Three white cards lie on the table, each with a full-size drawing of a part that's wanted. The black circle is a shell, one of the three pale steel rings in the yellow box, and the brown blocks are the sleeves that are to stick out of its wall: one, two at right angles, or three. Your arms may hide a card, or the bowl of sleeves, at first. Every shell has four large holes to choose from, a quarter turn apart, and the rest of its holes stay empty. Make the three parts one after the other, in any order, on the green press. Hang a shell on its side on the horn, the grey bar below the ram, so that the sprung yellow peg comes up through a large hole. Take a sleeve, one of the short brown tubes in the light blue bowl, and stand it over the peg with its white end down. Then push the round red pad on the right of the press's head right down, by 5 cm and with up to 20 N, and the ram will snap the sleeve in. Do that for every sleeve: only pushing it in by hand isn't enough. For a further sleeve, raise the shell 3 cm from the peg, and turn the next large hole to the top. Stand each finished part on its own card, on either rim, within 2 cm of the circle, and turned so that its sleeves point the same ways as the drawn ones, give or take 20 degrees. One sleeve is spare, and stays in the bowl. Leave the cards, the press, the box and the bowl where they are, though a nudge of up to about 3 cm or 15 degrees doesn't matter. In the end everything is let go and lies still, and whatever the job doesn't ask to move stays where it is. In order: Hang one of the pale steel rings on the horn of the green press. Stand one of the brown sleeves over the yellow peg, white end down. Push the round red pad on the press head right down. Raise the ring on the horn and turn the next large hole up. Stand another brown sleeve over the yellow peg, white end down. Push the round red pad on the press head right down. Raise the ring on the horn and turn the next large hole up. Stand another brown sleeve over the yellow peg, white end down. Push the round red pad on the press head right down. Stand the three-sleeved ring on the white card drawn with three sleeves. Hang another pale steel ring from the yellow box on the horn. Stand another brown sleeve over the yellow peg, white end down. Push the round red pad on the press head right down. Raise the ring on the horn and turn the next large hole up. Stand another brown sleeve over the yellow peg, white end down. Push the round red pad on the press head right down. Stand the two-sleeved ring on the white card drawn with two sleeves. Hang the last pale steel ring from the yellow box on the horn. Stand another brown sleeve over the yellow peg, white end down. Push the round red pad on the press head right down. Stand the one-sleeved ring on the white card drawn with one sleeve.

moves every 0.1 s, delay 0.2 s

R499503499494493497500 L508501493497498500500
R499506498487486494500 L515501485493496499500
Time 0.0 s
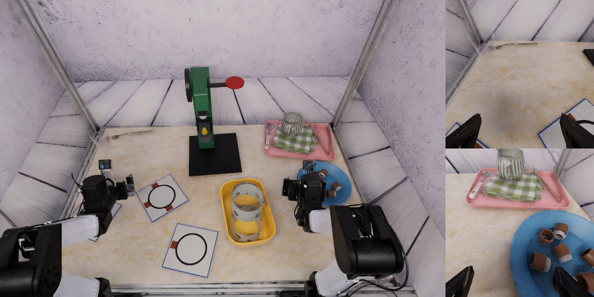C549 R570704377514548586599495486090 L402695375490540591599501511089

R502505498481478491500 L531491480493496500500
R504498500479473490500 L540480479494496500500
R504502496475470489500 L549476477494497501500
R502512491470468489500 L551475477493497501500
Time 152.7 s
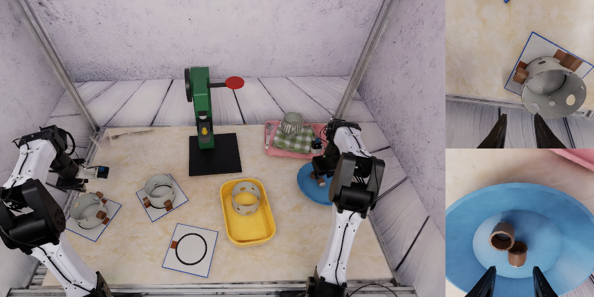C549 R593709386500600499598500520040 L376687363502600510511509401030

L576463488503489490500
L577470488503488489500
L577475488503488489500
L578477491503488488500
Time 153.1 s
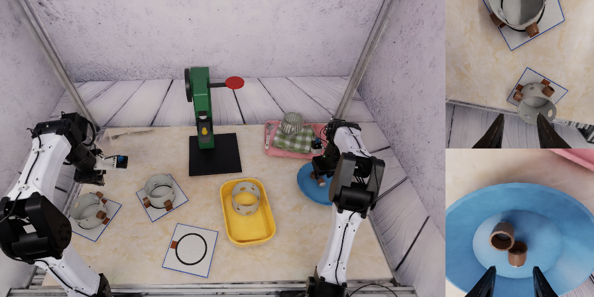C549 R593709386500600499598500520040 L399674361507599513515512402035

L577477495504488487500
L578483500503488487500
L580488505502488487500
L581488506501488487500
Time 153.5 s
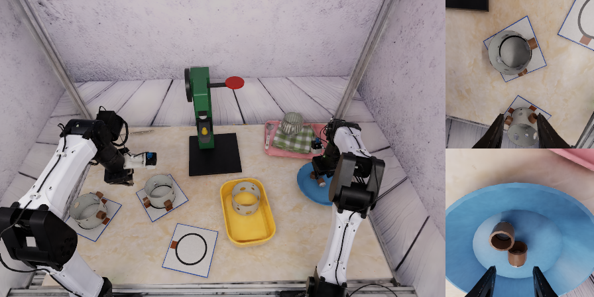C549 R593709386500600499598500520040 L422671358513598514520511403035

L582490507501489486500
L581494505499489487500
L581495503499490487500
L582496503498491487500
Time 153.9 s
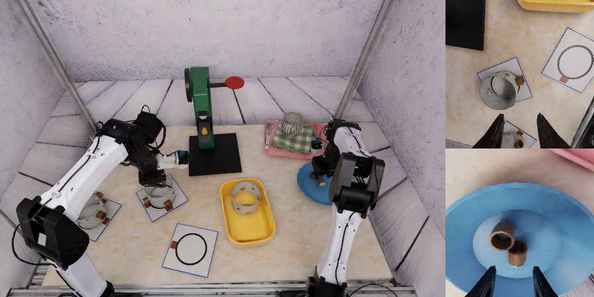C549 R593709386500600499598500520040 L451671355521597512526506404035

L583498502498491487500
L582502503497492487500
L582505502497492488500
L581509503496493488500
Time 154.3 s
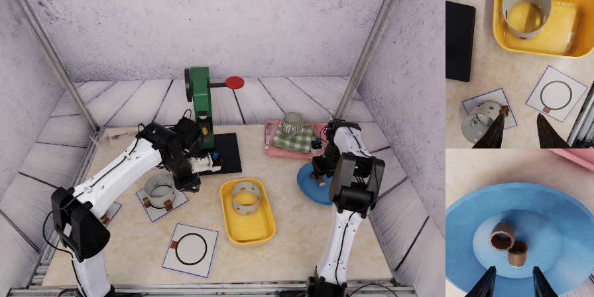C549 R593709386500600499598500520040 L476674352527596508530500405035

L581513503497494489500
L573520504497495489500
L567526504497496490500
L549527507499497493500
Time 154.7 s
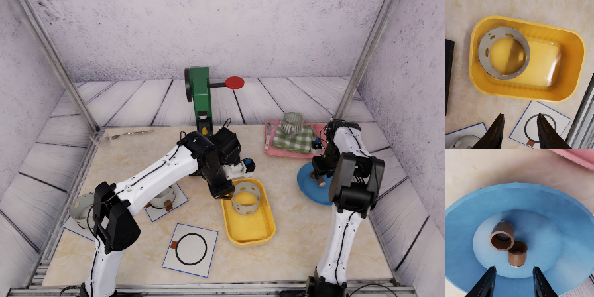C549 R593709386500600499598500520040 L502682350532595503532492406035

L538525511502498495500
L523514510504498495500
L515503510504499495500
L510495509504499495500
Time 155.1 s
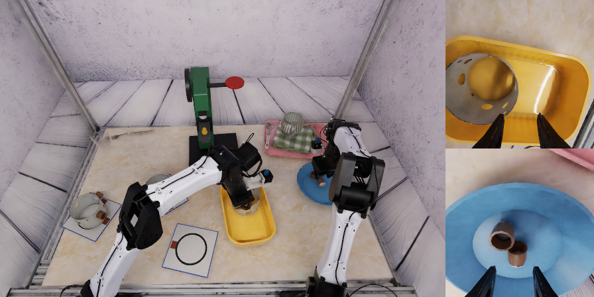C549 R593709386500600499598500520040 L514694348532595500534488407035

L507493508504499496500
L505494506503499497500
L505494506503499497500
L504495505502499497500
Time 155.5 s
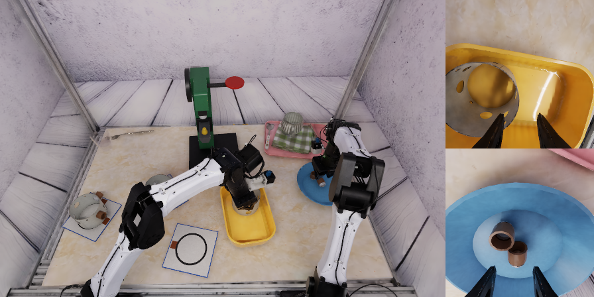C549 R593709386500600499598500520040 L516696349534594501534489407035

L504494505502499497500
L503495504502499498500
L502495503
L501496502
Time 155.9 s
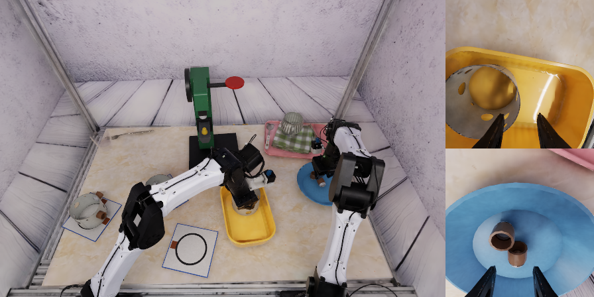C549 R593709386500600499598500520040 L517696350535593502534489407035

L501496502
L500496501
L500496501
L500496501
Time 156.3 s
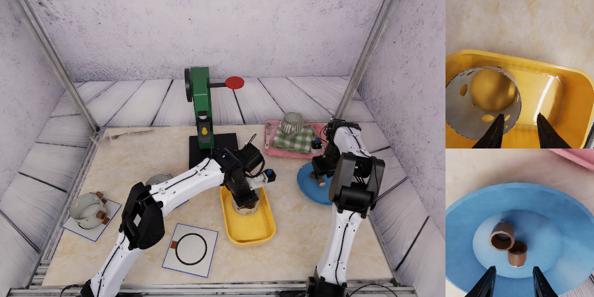C549 R593709386500600499598500520040 L518696350536593503534490407035

L500496500
L500497500
L500497500
L500497500
L500497500
L500497500
L500497500
L500497500
L500497500
L500497500
L500497500
L500497500
R501513502 L505506503501500499500
R503527504500502500500 L510515505501499498500
R503531504 L512523505
R503531503 L512531503
R501527501 L508535499
R500526498 L507535497497500503500
